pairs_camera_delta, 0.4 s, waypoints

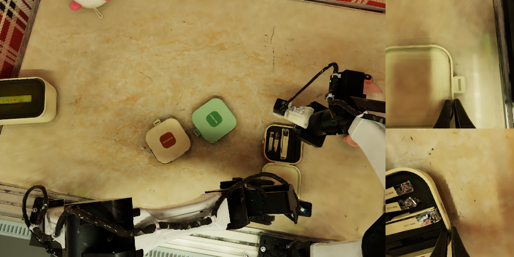R 296 -1 735, -16 11 98, 44 -88 17, 4. L 205 194 695, 54 24 81, -14 97 -19, 4. Camera 750, 0 -18 -98

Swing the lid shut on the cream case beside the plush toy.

R: position x=+0 y=+2 z=+2 rotation rx=-0.2 ry=+0.5 rz=+0.0 grip=-4 | L: position x=+0 y=-17 z=-38 rotation rx=+0.6 ry=+0.2 rz=-0.1 grip=-2
